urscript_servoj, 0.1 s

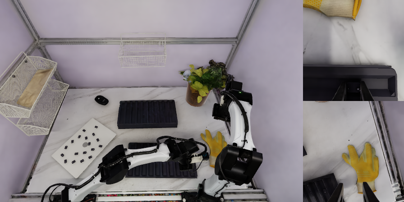R joints -19 92 94 -75 0 -1, 331 -410 213, 28 -9 -96, -30 -95 0, 27. L joints -72 143 122 -41 10 17, 160 -270 26, -2 -50 -87, -100 3 0, 17. Camera -121 -55 905, 63 -2 -77, -2 -100 0
servoj([-0.3320, 1.6119, 1.6437, -1.3006, -0.0061, -0.0172]) # right
rq_move(180) # right
servoj([-1.2557, 2.4958, 2.1344, -0.7161, 0.1761, 0.3045]) # left
rq_move(209) # left

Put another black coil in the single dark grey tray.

rq_move(182) # right
servoj([-1.2557, 2.4958, 2.1330, -0.7135, 0.1768, 0.3045]) # left
rq_move(244) # left
